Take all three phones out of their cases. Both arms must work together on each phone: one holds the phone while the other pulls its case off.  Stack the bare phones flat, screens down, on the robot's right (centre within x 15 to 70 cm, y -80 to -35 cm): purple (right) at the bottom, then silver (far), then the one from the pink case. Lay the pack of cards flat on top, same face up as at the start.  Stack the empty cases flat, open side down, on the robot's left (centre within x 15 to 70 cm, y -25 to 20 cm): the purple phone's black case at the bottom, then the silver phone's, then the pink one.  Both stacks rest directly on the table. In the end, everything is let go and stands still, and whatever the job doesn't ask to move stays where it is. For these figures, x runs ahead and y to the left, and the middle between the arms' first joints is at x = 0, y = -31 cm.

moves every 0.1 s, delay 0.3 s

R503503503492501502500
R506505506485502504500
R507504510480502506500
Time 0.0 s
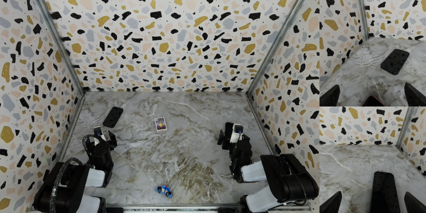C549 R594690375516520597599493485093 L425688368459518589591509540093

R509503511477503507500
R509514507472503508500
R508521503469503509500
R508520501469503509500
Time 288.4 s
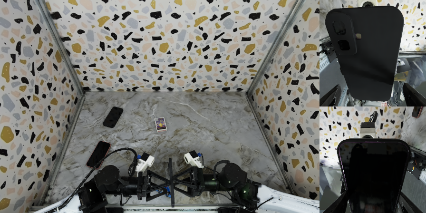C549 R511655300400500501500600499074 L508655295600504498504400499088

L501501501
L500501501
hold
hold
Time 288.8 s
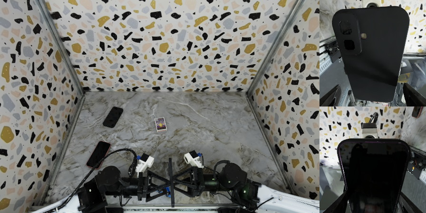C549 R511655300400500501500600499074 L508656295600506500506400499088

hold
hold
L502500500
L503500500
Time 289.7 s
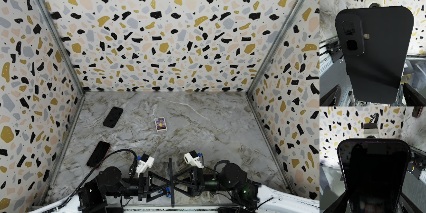C549 R511655300400500501500600499074 L509657295600508500508400500088

L503494502
L502494501
L502494501
L502494501
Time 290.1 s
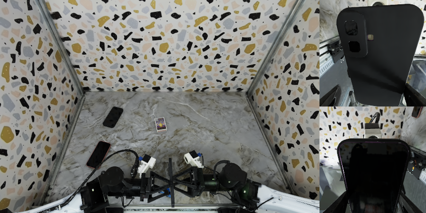C549 R512655300400500501500600499074 L510658295600509500509400500088

L502494501
L502495501
L501496501
L500497500
hold
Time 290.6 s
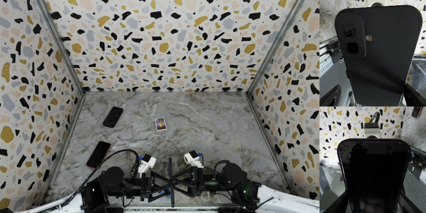C549 R512655300400500501500600499074 L510657296600508501508400500088

hold
hold
hold
L500500500500500500466
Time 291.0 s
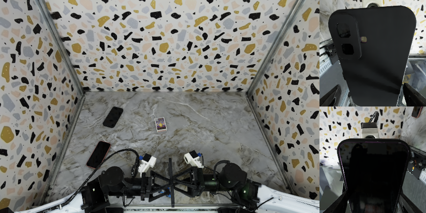C549 R512655300400500501500600499074 L511656296600506501506400499088

L500500500500500500466
L500501500499500501482
R500496500 L499507500
R500496500 L499507500
R500496500 L500507500
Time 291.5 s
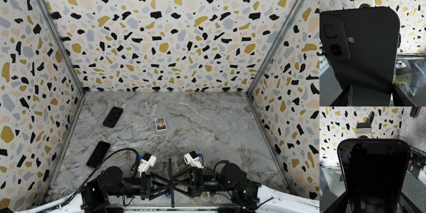C549 R512656300400502501502600498074 L511654296600504501504400498055

R500496500 L500507500
R500496500 L500506500
R500497500 L500506500
R500497500 L500506500
R500497500 L500506500
R500497500 L500506500
R500497500 L500506500
R500497500 L500506500
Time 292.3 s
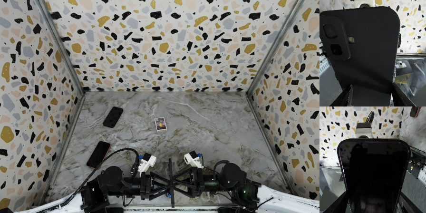C549 R512656300400502501502600498074 L511654296600505501505400498055

R500497500 L500506500
R500497500 L500506500
R500497500 L500505500
R500496500 L500505500
R499496500 L500505500
R499496500 L500505500
R500496500 L500504500
R500496500 L500505500
R500496500 L500504500
R499496500 L500504500
R500496500 L500504500
R500496500 L500504500
R500496500 L500504500
R500496500 L500504500
R500496500 L500504500
R500496500 L500504500500500501535
R500496500 L500504500500500501535
L500499500501500499518
R500504500 L500494501502500497500
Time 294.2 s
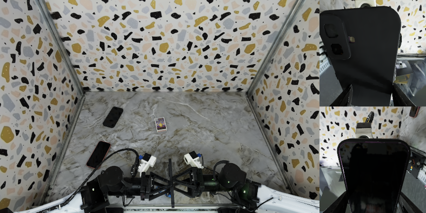C549 R512656300400501501501600498074 L511655296600506501506400499064

R500504500 L500494501502500497500
R500504500 L501494500502500497500
R500504500 L501495500502501497500
R500503500 L501495500502500497500
R500504500 L500495501
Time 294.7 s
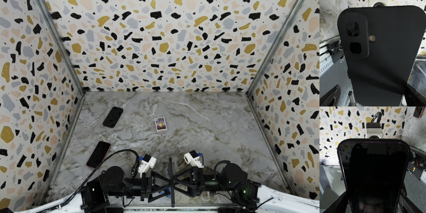C549 R512655300400499501499600499074 L510657295600509500509400501090

R500503500 L500495500
R500503500 L500495500
R500503500 L500495500
R500503500 L500495500
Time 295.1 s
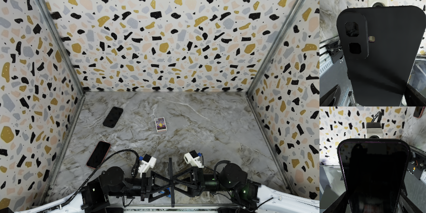C549 R512655300400499501499600499074 L511657295600508500508400500090

R500503500 L500495500
R499503500 L500495500
R499503500 L500495500
R500503501 L500495500
R500503501 L500496500
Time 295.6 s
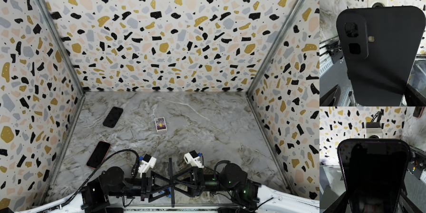C549 R512655300400499501499600499074 L511657295600508500508400500090

R500503501 L500496500
R500504500 L500496500
R500503500 L500496500
R500504500 L500496500
R500504500 L500496500
R500503500 L500497500
R500503500 L500497500
R500503500 L500497500
R500502500 L500498500
R500502500 L500498500
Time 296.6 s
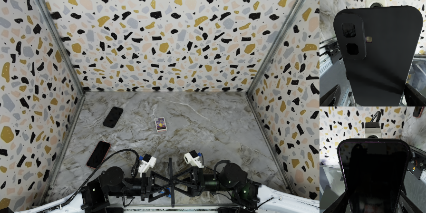C549 R512655300400500501500600499074 L511657296600507501507400499090

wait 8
L499498500500500498500
L499497500500500495500
L498497500500500493500
L497500500499500492500
L498502500498500493500
L498501500498501493500
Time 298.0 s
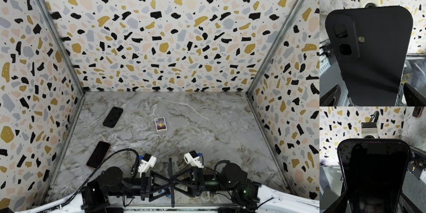C549 R512655300400500501500600499074 L511655296600504501504400498090

L500500500498501495500
L502502500498501497500
L502505499
L502505499
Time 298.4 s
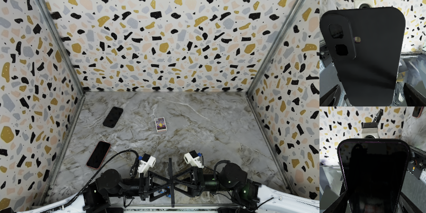C549 R512655300400500501500600499074 L510654296600496501496400497090

L501504500
L501503500
L501503500
L501503500
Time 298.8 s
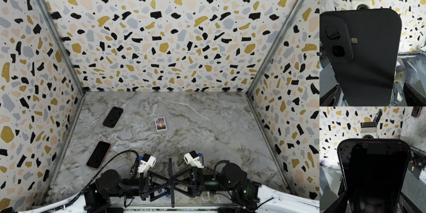C549 R512655300400501501501600498074 L510654296600495501495400498090

L501503500
L501503500
L501503499
L501503500
L501503499
L501503500
L501503499
L501503500499500499470
L501503500499500499470
L501499500500500499483
R499497501
R499497501
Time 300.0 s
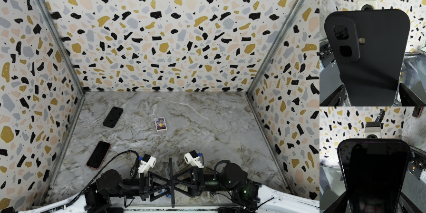C549 R512656300400501501501600498074 L510655296600496501496400499070

R499497501
R499497500
R499497500
R499497500
R499497501
R499497501
R499497501
R499497501
R499497501
R499497500
R499497500
R499497501
R499497501
R499496501
R499497500
R499497501 L498500499
R499496501 L496500499
R499497501 L494500499
R499497500 L493501499
R500498500 L494504499
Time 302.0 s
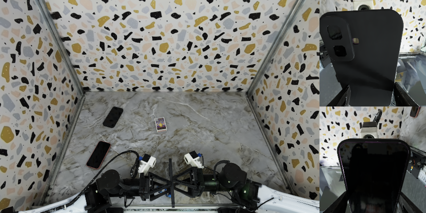C549 R512656300400502501502600498074 L510655296600495501495400499061

R501496500 L497508499
R501496500 L499511499498501503500
R501496499 L499512499498501503500
R501497499 L499512499497501504500
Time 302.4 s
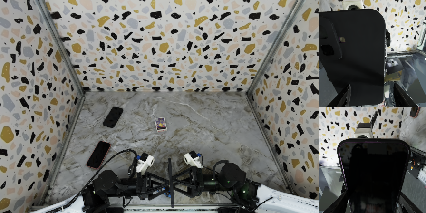C549 R511656301400502501502600498074 L509652296600491501491400497060

R501497500 L499512499497501504500
R501498500 L499509500498501503500
L500509500498500503500
L500508500498500503500
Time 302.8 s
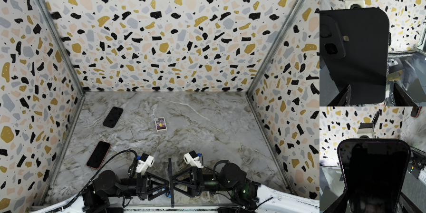C549 R511656301400501501501600498074 L509653296600492500492400497060

L500505500
L500502500
hold
hold
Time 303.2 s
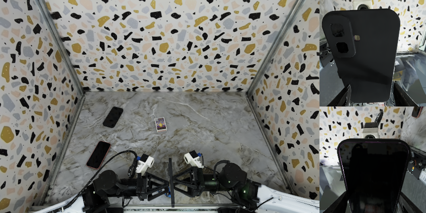C549 R512655300400500501500600499074 L508655296600494500494400499060

hold
hold
L500501500500500499531
L500503500500500499531
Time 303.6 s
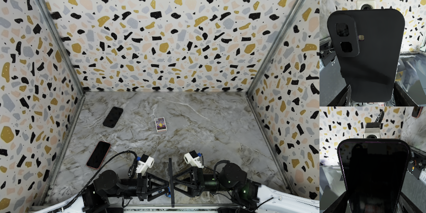C549 R512655300400500501500600499074 L508655296600495500495400499060

L500505500500500499516
L501503500
L501498500502500498500
L501495501502500497500
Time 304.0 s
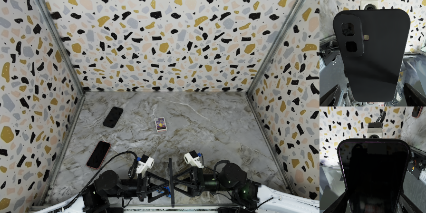C549 R512655300400500501500600499074 L508657296600496500496400500090

L501494501502500497500
L501494501502500497500
L500496500
L500496500
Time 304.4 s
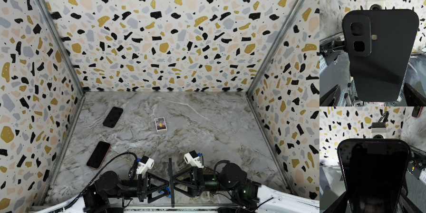C549 R512655300400500501500600499074 L508658296600496500496400501090

L500497500
L500498500
hold
hold
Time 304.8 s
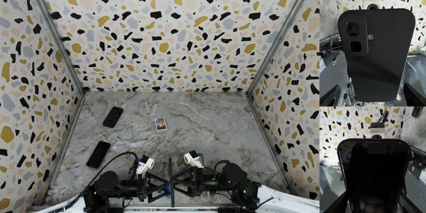C549 R512655300400500501500600499074 L509658296600495500495400500090

hold
hold
L502500501
L503500500
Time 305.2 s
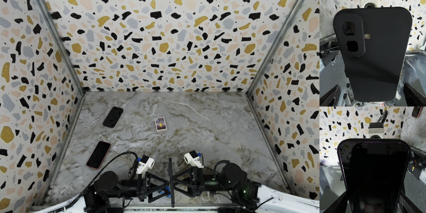C549 R512655300400500501500600499074 L509657295600494500494400499090

L505500500
L505498500
L505497500
L505495500
L503494500
L502494500
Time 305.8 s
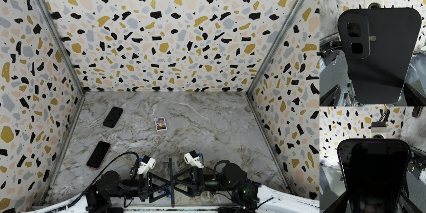C549 R512655300400500501500600499074 L510658296600495499495400500090

L502495500
L501496500
R499502500 L501496500
R499502500 L501496500
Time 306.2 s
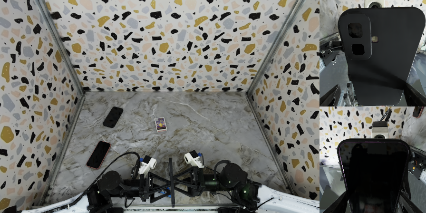C549 R512655300400500501500600499074 L510658296600495499495400500090

R499502500 L501496500
R499503501 L501497500
R499503501 L501497500
R499503500 L501497500
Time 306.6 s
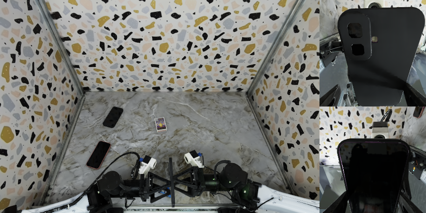C549 R512655300400499501499600499074 L511658296600494500494400499090

R499503500 L501497500
R499503500 L501497500
R500503501 L501498500
R500503500
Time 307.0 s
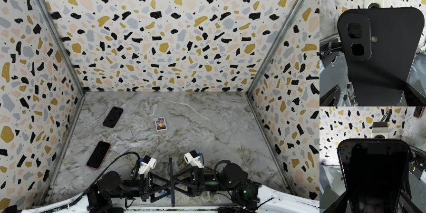C549 R512654300400499501499600499074 L511658296600494500494400499090

R500504500
R500504500
R500504500 L498500500
R500504500 L496500500
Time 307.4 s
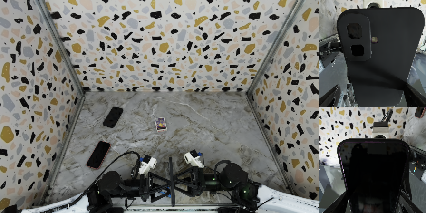C549 R512654300400498501498600500074 L511657296600494500494400499090

R499505500 L494500500
R500505500 L493500500
R500503500 L494499500
L495499500
R501496500 L497501500
R501493500501500503490 L497500500
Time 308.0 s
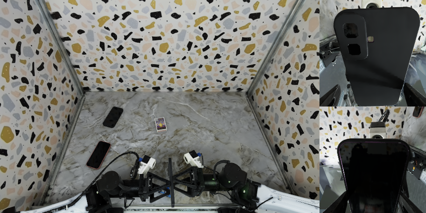C549 R511656300400501501501600498074 L510657296600494500494400499090

R501493500501500503490 L497500500
R501493499501500503490 L497500500
R500493499501500503490 L498500500
R501493499501500503490
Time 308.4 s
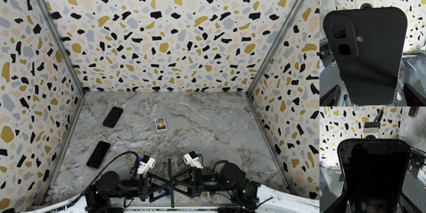C549 R511657300400503501503600497074 L510657296600494500494400499090

R501494501 L499502499
R500495500 L499502500
R500497500 L500502500
L500503501
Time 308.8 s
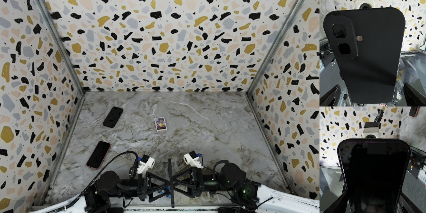C549 R511656300400502501502600498074 L509657296600494500494400498090

L500503500
L500503500
L500503500
L500501500
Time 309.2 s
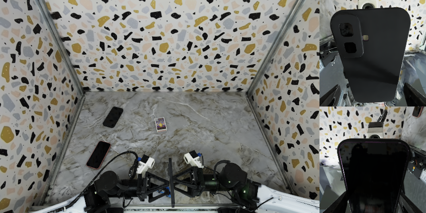C549 R512655300400500501500600498074 L509656295600493500493400498090

L500500500
hold
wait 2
L500498500
L500497500
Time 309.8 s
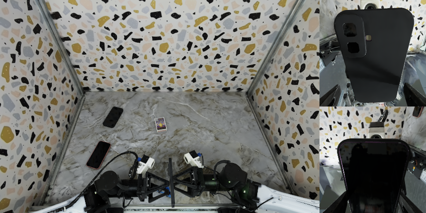C549 R512655300400500501500600498074 L509657296600494500494400499090

L500497500
L500497500
L500497500
L500497500
L500497500
L500498500
L500498500
L500498500
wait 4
L500499500
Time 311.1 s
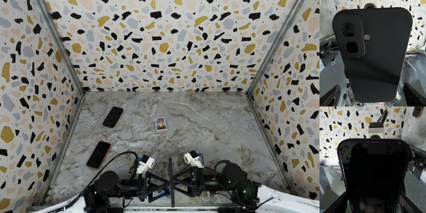C549 R512655300400500501500600498074 L509657296600494500494400499090

L500498500
L500498500
hold
hold
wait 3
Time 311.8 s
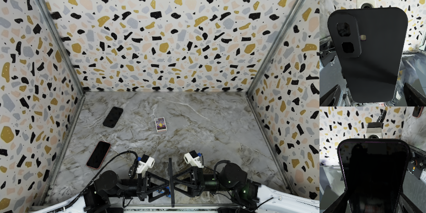C549 R512655300400500501500600498074 L509656296600494500494400499090

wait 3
L501500500
L503499500
L504499500
L505499501
L506499500
L506497500
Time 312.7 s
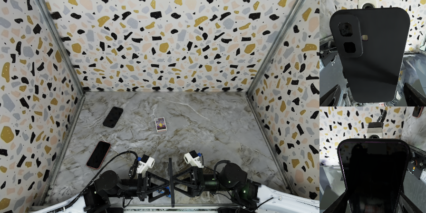C549 R512655300400500501500600498074 L509656296600494500494400499090

L504495500
L502494501502499497500
L501494501502499497500
L501494501
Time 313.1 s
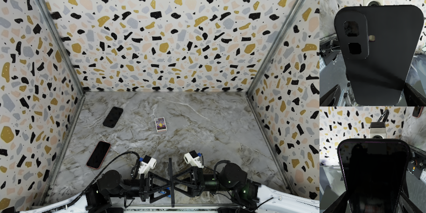C549 R512655300400500501500600498074 L510657295600497499497400501090

L501495500
L501496500
L501497500
hold
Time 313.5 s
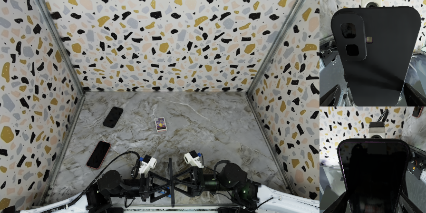C549 R512655300400500501500600498074 L511657296600496500496400500090

hold
hold
hold
hold
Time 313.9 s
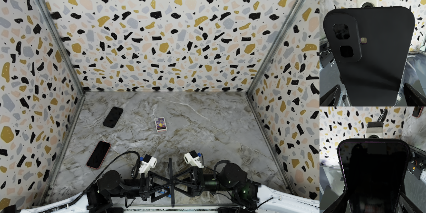C549 R512655300400500501500600498074 L511656296600494500494400499090

L500501500500500501469
L500501500499500501469
L500501500499500501484
L500501500499500501486
